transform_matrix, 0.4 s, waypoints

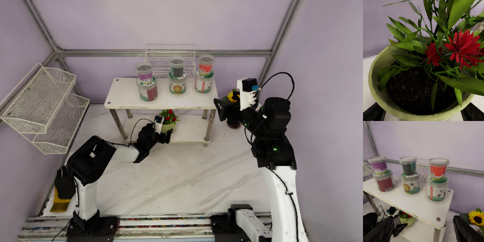R 307 -228 473, 89 46 -8, 46 -89 -2, 77. L 456 17 112, 85 -43 -31, -45 -89 -1, 91. Camera -133 -60 885, 64 -2 -77, -2 -100 1
right matrix: 0.082 0.456 0.886 0.307 0.024 -0.890 0.456 -0.228 0.996 -0.016 -0.084 0.473; gripper: 0.077
left matrix: 0.273 -0.450 0.850 0.456 -0.148 -0.893 -0.425 0.017 0.951 -0.010 -0.310 0.112; gripper: 0.091

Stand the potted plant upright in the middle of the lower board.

right matrix: 0.082 0.455 0.887 0.307 0.022 -0.890 0.455 -0.228 0.996 -0.017 -0.083 0.473; gripper: 0.078
left matrix: 0.263 -0.444 0.857 0.415 -0.139 -0.896 -0.422 0.040 0.955 -0.008 -0.298 0.129; gripper: 0.093
